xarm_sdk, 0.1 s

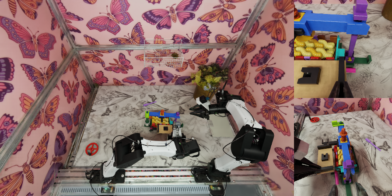R 301 -203 234, 16 90 -41, 98 -18 0, 23. L 226 -102 116, 87 -3 -50, -4 -100 0, 9. Camera -120 61 885, 63 1 -78, -1 -100 -2
right.set_servo_cartesian([301.0, -203.0, 233.8, 179.6, -65.9, 80.2])
right.set_gripper_position(202)
left.set_servo_cartesian([226.1, -102.1, 115.7, -179.7, -60.2, -2.5])
left.set_gripper_position(79)

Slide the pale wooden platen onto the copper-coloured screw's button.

right.set_servo_cartesian([301.2, -203.1, 233.5, 179.6, -65.8, 80.3])
right.set_gripper_position(203)
left.set_servo_cartesian([231.6, -100.5, 116.8, -180.0, -59.6, -3.2])
left.set_gripper_position(0)
